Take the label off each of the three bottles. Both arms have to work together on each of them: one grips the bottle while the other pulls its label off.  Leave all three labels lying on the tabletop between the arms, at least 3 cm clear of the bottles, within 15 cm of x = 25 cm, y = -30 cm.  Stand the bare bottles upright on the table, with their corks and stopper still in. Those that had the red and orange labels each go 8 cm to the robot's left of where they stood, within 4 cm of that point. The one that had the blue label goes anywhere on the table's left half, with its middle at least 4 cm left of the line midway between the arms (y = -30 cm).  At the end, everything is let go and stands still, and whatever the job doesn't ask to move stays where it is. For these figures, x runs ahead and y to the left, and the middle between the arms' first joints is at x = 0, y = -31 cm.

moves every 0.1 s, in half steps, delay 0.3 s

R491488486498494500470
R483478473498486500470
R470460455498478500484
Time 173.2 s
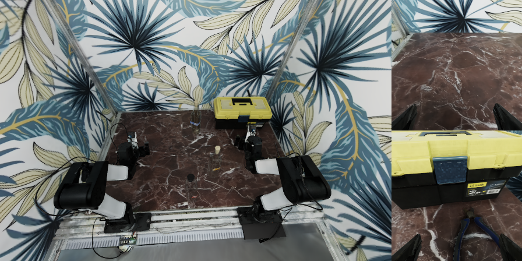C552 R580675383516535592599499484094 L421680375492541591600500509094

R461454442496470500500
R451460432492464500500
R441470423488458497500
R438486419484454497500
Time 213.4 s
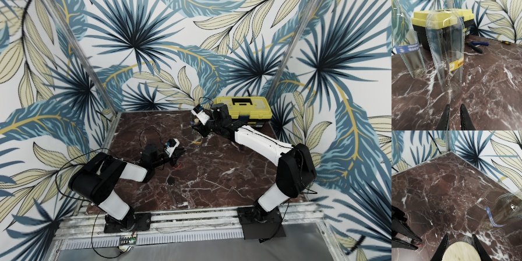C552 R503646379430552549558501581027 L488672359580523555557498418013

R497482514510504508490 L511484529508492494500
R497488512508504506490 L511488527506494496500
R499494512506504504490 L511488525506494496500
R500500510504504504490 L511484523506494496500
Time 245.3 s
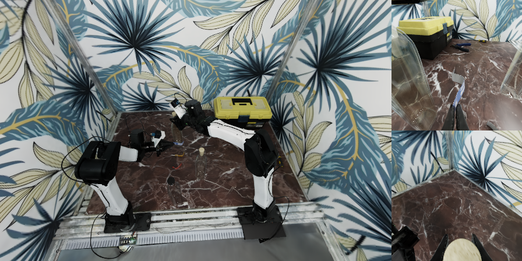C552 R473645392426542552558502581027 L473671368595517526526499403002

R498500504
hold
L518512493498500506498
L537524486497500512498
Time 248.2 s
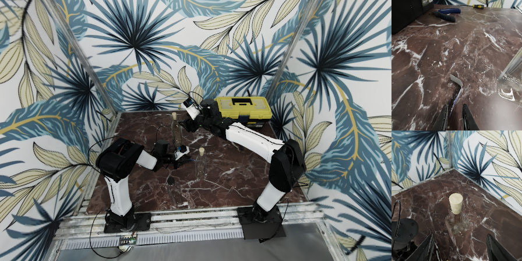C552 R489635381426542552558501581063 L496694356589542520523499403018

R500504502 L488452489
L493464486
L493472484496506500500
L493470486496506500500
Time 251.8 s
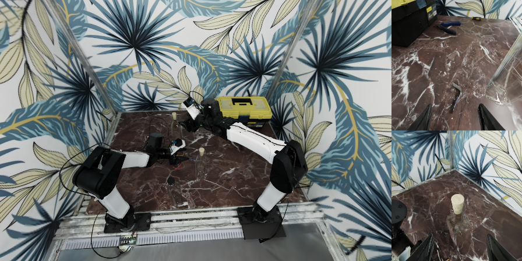C552 R489634381425542552558501582063 L492679356589541521523499403057

hold
hold
hold
hold
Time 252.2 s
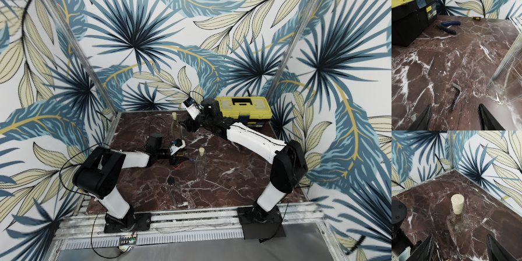C552 R489634381425542552558501582063 L492679356589541521523499403057

done
